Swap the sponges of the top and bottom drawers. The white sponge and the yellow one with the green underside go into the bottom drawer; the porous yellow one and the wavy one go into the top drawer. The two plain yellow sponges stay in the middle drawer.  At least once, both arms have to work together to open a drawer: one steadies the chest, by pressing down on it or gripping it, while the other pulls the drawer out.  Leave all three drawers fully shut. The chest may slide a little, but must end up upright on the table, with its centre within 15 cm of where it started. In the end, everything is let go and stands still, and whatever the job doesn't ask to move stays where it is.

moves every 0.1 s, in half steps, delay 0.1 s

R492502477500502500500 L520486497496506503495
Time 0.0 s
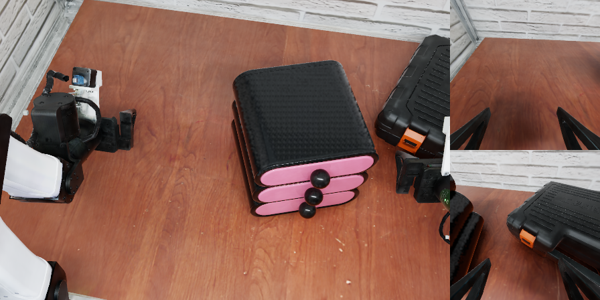C558 R587671358494545589600501506094 L443676383519546587598494482093

R482502456500504500500 L538470496495514505495
R472502434500506500491 L558452494493520507486
R465494427500508502492 L569438498493524509489
R467496425500510502495 L570442494488526512494
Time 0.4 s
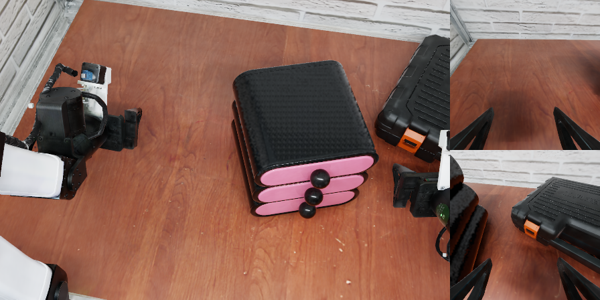C558 R582671349494546589600501506086 L451669383526547585596496473078

R465502425498510500493 L569454486484526515488
R463510425496510501493 L566460481480526516488
R461516426494510501500 L567460476480526516493
R481518447494512499500 L546472482484518513500
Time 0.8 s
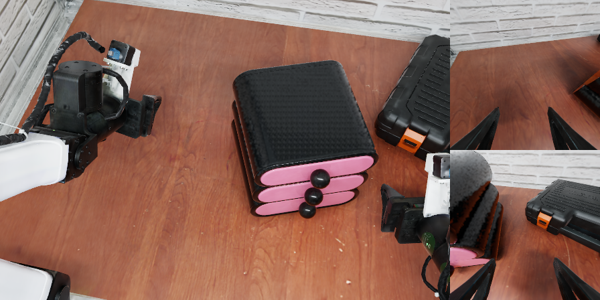C558 R573669338492543590600501508080 L464661382535553577591499459067

R479520451494510499492 L545470480486518513488
R471522452493508497492 L551466477486520513488
R454518443496504499500 L563452477488524514493
R470510458498506498500 L550454483492520510500
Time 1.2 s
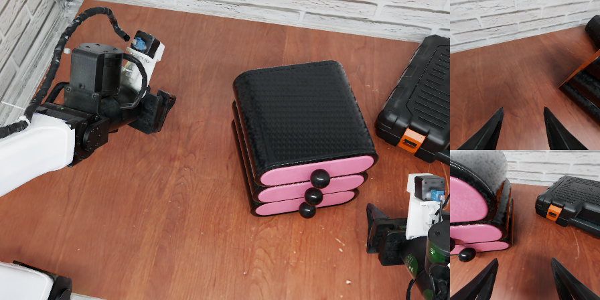C558 R563671330489544589599501512072 L473656379540559570586501449055

R477512463498510498494 L547458480492520512488
R475514462499510496494 L550464475488522512488
R453512453502504498500 L564456473488524512493
R472506468502506500500 L553466479490520510500
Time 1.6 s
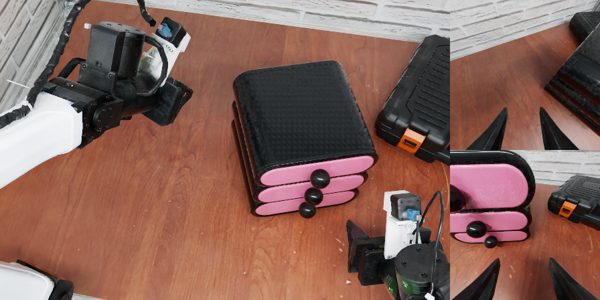C558 R554671323484544588598501518067 L482648376546563563580502440044

R479504473502512500495 L549476477488520512487
R473496472506512501495 L552482473484522515487
R449492462506504501500 L566470472484526515492
R463486476507506505500 L552474475490520512500
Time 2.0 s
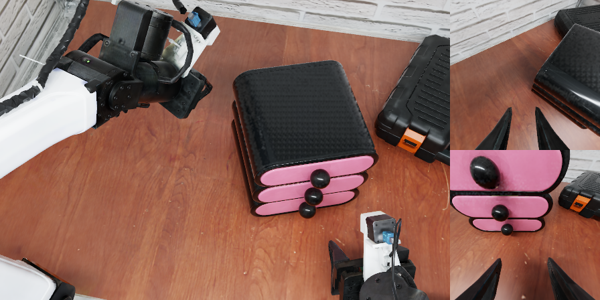C558 R546675316482546587598497522063 L492644373549568554572503431031

R478482488509512507500 L550478473488520512487
R482482491509512507500 L553482468486522515487
R473484484509508505500 L570474470486526515493
R480484489507506505500 L552480473490522512500
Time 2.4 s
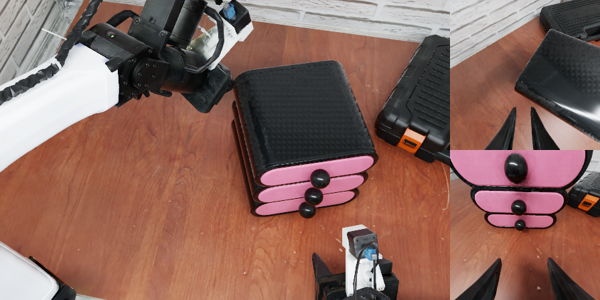C558 R540675312481544588597497522063 L505638370552573544562503422019

R493486497505508505500 L548486471488520512489
R505484505505510503500 L546492470486520513489
R503486506504508501500 L552488473488522512495
R503486506504506501500 L549488469490522510500
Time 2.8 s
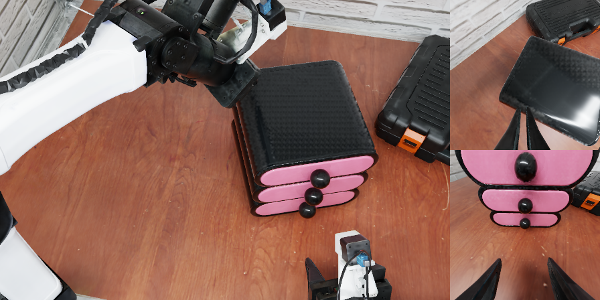C558 R540675311482544588598499521063 L512636367552577537556503417006

R503488504506506501500 L534492474489518508500
R503490504504504499500 L527494477491514506494
R500492502 L523496480491512506494
R500496502 L523496482493512505500
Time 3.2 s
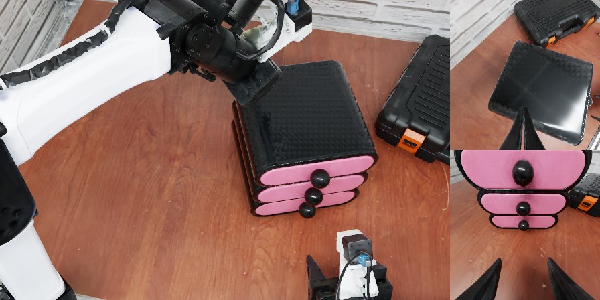C558 R540673312484542589598498519063 L517635365552580531550502413000

L522494484492512503500
L520496484492510503500
L520494484492510503500
L522494484494510503500
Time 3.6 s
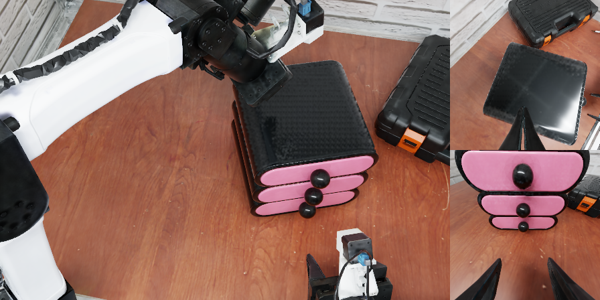C558 R540673312484542589598498518063 L520635364551581529547501412000

L516496487494510501500
L508496488494508501500
L505498491496506501500
L505496493
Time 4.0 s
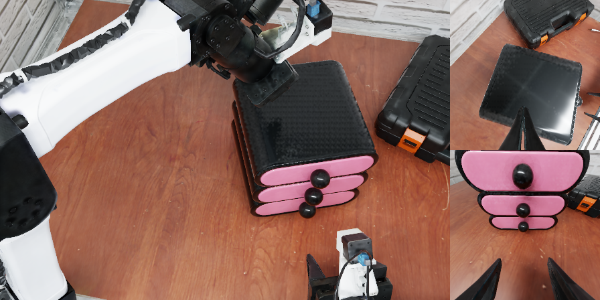C558 R540673312484542589598498518063 L521635363551582527545501411000

L505496493
L505496495
L505496495
L503498495
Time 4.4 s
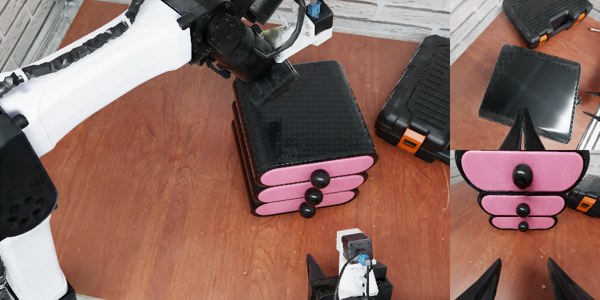C558 R540673312484542589598498518063 L522634363552582525544500410000

L501500496
hold
hold
hold
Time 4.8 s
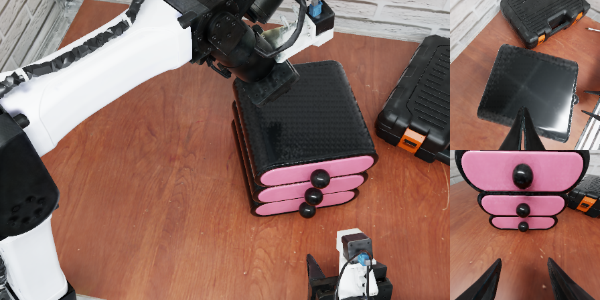C558 R540673312484542589598498518063 L522634362552582524543500410000

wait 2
R497512517503498493495 L498514511500498500500
R492520534506494487495 L495530517500496500500
R486532551508490478494 L494548523500494500500
R476534561510484478500 L492564526500494500500
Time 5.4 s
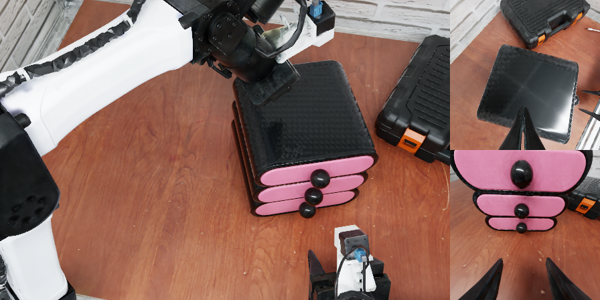C558 R542677316489543590598489518057 L522636362552582524543500410000

R463524567515480481500 L492560524500494500500
R451514571518478485500 L496548521
R448502576523478492500 L499538516
R443490583527480501500 L498536513
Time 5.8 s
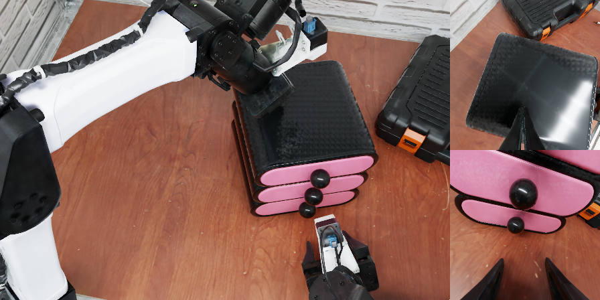C558 R542687325492544590593471523056 L521644364551583524545499410000

R445478579528484511500 L496528511
R451472569527486514500 L493520509
R463474543520488511500 L489520504
R473478523514490508500 L488522502
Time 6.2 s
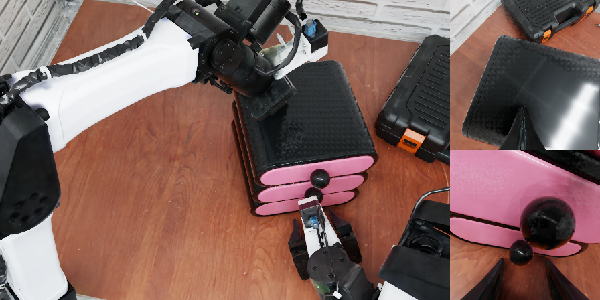C558 R537687336488535593593470523055 L523645365553581526544500410000

R479484508507492507500 L486522502
R485490505505494507500 L486522502
R486494502503494506500 L486520500497496505500
R489494504503494506500 L484522499497496505500
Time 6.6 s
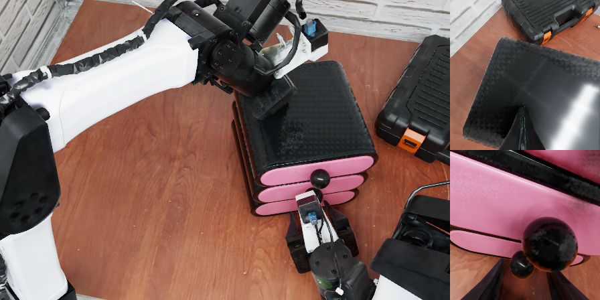C558 R536685337486532594593471524055 L523645366554580527544500410000

R490498502503496504467 L483520497495496507500
R494500501500498502467 L485520496495496507500
R498500500500500502482 L485520496493498507500
R498500500500500500493 L487520496495498507500
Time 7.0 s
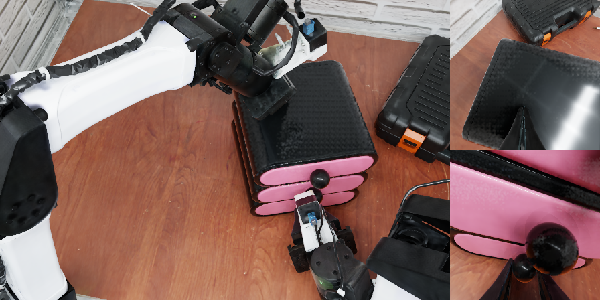C558 R535685337484531594593472525030 L523645366555579527544500410000

R498500500500500500493 L487518496495498507500
R498500500500500500493 L487518496495498507500
R503502481492500501490 L489516496495498507500
R505502461486500500490 L487516496495498507500
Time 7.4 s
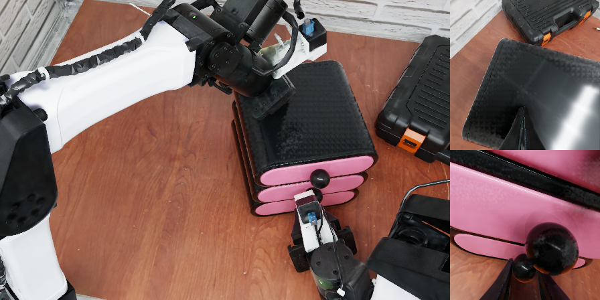C558 R535685337484531594593472525030 L523645366555579527544500410000

R513504433473502499490 L489516496495498507500
R519506409467504500490 L489516496495498507500
R517506424472504501490 L489516496495498507500
R519508424472506503490 L489516496495498507500
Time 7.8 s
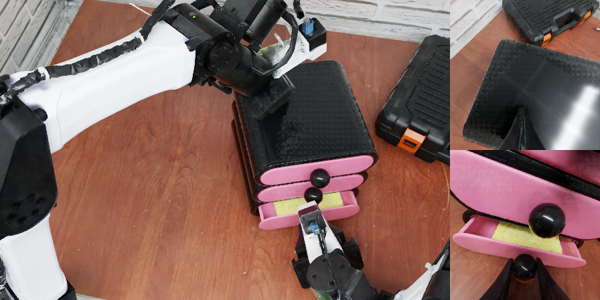C558 R537685327485543589592472528030 L523645366555579527544500410000

R519508420468508503490 L489516494495498507500
R516506428473506507490 L491516495497498507500
R519506424471508507490 L491516495495498507500
R519506420469510507490 L491516495495498507500
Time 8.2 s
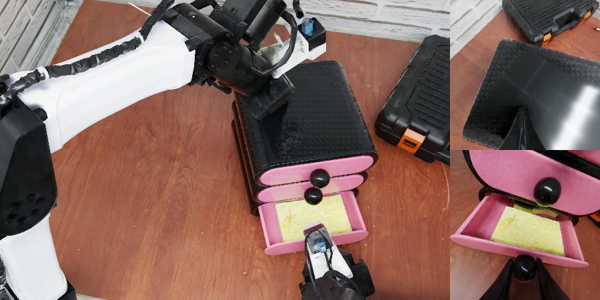C558 R539685316486553583591474532030 L523645366555579527544499410000

R516506430471510507490 L491516495495498507500
R520506426469512507490 L491516495495498507500
R518504418465514508490 L491516495495498507500
R518504428469512507490 L491516495495498507500
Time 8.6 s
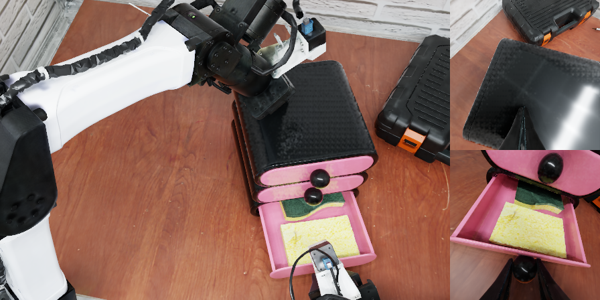C558 R541686305488563577591476534030 L523645366555579527544499410000

R518504430469514509490 L491516495495498507500
R517504432469514509490 L491516495495498507500
R513504447473512511490 L491516495495498507500
R510502466479512510490 L491516495495498507500
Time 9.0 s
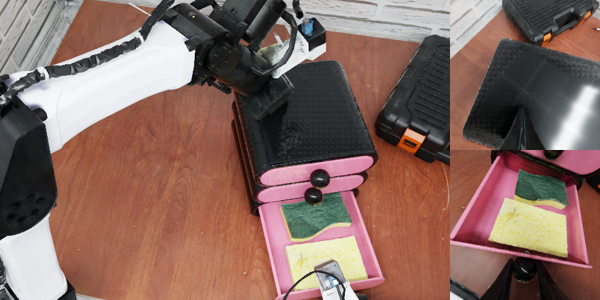C558 R542686297490570570591478535030 L523645366555579527544499410000

R507502481486512511490 L491516495495498507500
R506502487488512510490 L491516495495498507500
R506502487490510510516 L491516495497498507500
R506502487490510510516 L491516495497498507500
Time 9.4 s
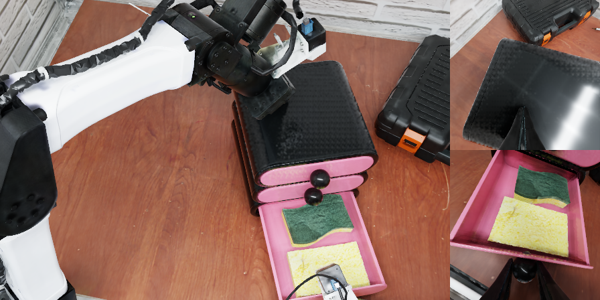C558 R542686295490572568592481534033 L523645366555579527544499410000

R506502487489508508512 L491516495497498507500
R510496496 L491516495497498507500
R511496502 L491516495497498507500
R509498505505500493500 L491516495497498507500
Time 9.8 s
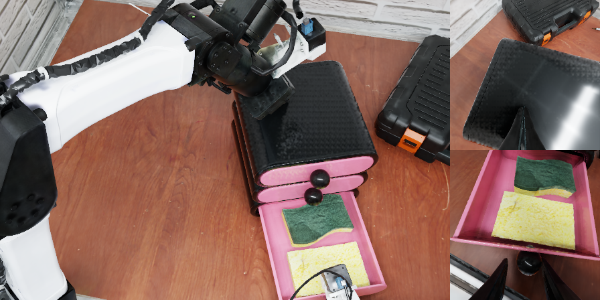C558 R542687293488576564594488531045 L523645366555579527544499410000

R508476497501492494500 L491516495497498507500
R505452491497486494500 L491516495497498507500
R505428481493476495500 L491516495497498507500
R510420474488470490500 L491516495497498507500
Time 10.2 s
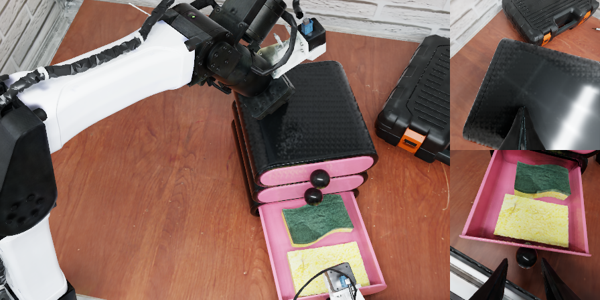C558 R541680292484576563594492534045 L523645366555579527544499410000

R520434472489468482500 L491516495497498507500
R526460483487460472500 L491516495497498507500
R529484493488454468500 L491516495497498507500
R525500504488448468500 L491516495497498507500
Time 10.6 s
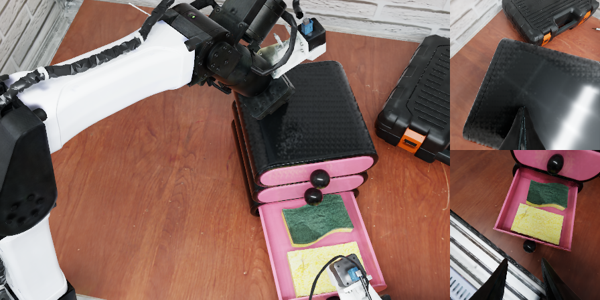C558 R542669290478581555587491548045 L523645366555579527544499410000

R516504509489442471500 L491516495497498507500
R506504509487436474495 L491516495497498507500
R498502511488432476495 L491516495497498507500
R492498510488430480495 L491516495497498507500
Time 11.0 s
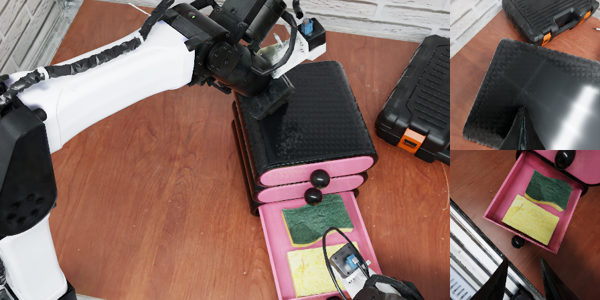C558 R547670293479587544575485565041 L523645366555579527544499410000

R487496508489430484500 L491516495497498507500
R489498508489428484500 L491516495497498507500
R490500510489428484500 L491516495497498507500
R492500510489430484495 L491516495497498507500
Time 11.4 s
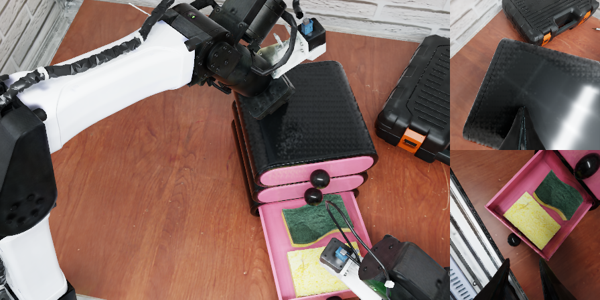C558 R548669296478592533555484582039 L523645366555579527544499410000

R492500512489430486495 L491516495497498507500
R492498512487430486495 L491516495497498507500
R494498511488432488500 L491516495497498507500
R496498511488432488500 L491516495497498507500
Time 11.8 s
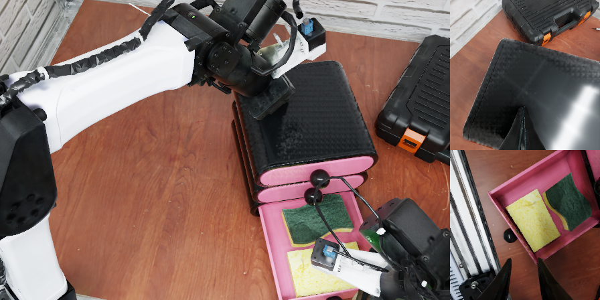C558 R549670299481596519530487595033 L523645366555579527544499410000

R498500511488434488500 L491516495497498507500
R499510504488440490500 L491516495497498507500
R498518498487446494500 L491516495497498507500
R497522494487454498500 L491516495497498507500
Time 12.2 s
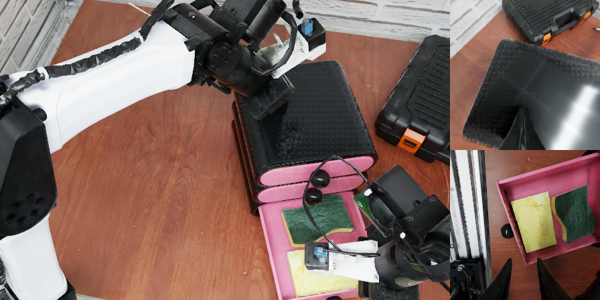C558 R549670301484598509504491600033 L523645366555579527544499410000

R495518497490464500500 L491516495497498507500
R493516497492470503500 L491516495497498507500
R491516497492476503500 L491516495497498507500
R491518497490478504500 L491516495497498507500
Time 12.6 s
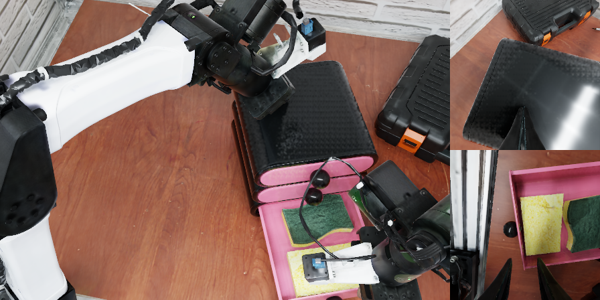C558 R550673301486599503491495599033 L523645366555579527544499410000

R491518497490480504500 L491516495497498507500
R492512499493486505500 L491516495497498507500
R492506501497488507500 L491516495497498507500
R492504501497492507500 L491516495495498507500
